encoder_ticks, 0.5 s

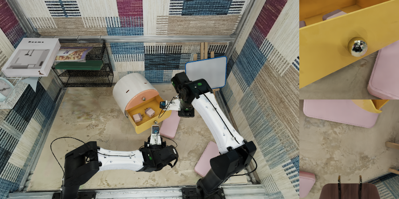R joints 21 93 105 -86 14 -63, 322 -228 259, 32 -13 -94, 94 -11 33, 41. L joints -75 114 74 -13 -64 -49, 263 -83 127, 93 -2 -38, -2 -100 0, 21. Camera -112 -45 889, 63 -2 -78, -3 -100 0
2285,3101,3238,1068,2209,1330,41,1193,3343,2895,1897,1318,1485,21

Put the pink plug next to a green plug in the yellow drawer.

2329,3265,3307,1345,2081,966,20,1193,3343,2896,1881,1293,1468,20
